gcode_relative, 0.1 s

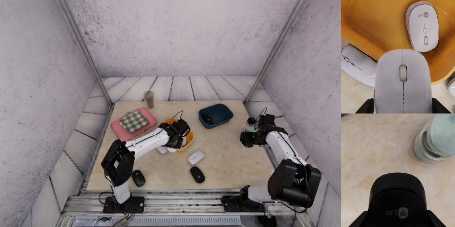R 308 -391 135, 38 -3 -92, -5 -100 1, 61. L 294 53 119, 32 -4 -95, -20 -98 -3, 61. Camera -124 63 885, 65 0 -76, -1 -100 -1

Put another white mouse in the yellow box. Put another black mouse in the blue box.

T1 G91 G1 X13.5 Y3.0 Z3.1 A-0.2 B-0.4 C0.5 S55.5
T2 G91 G1 X12.4 Y2.2 Z-0.2 A-0.1 B0.1 C-1.5 S56.0
